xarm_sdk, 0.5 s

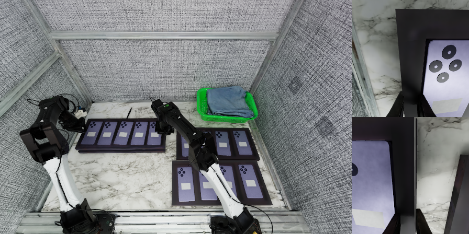R 436 24 63, 13 13 -98, 1 -99 -13, 19. L 441 502 64, 7 -12 -99, 0 -99 12, 20. Camera -47 -58 800, 64 2 -77, 3 -100 0
right.set_servo_cartesian([435.9, 23.8, 63.3, -172.3, -7.6, -0.2])
right.set_gripper_position(179)
left.set_servo_cartesian([440.7, 501.9, 63.8, 172.9, -4.1, 0.6])
left.set_gripper_position(182)

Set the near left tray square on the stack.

right.set_servo_cartesian([435.9, 23.9, 48.8, -172.8, -6.6, -0.1])
right.set_gripper_position(72)
left.set_servo_cartesian([440.6, 504.8, 49.9, 172.9, -4.4, 0.3])
left.set_gripper_position(73)
